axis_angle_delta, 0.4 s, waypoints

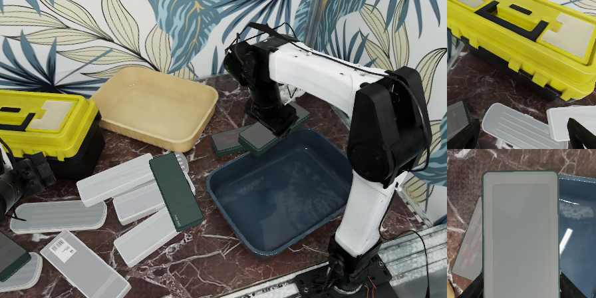R 336 -270 148, 16 -33 -93, -91 -41 -1, 67. L 338 285 176, 79 9 -61, 16 -98 7, 95. Camera -134 10 704, 61 -20 -77, -30 -95 1

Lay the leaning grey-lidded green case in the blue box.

right position: -6.5 0.8 -0.7; rotation: -0.31 -0.02 -0.95 8.3; gripper: 5.6
left position: 0.0 0.0 0.0
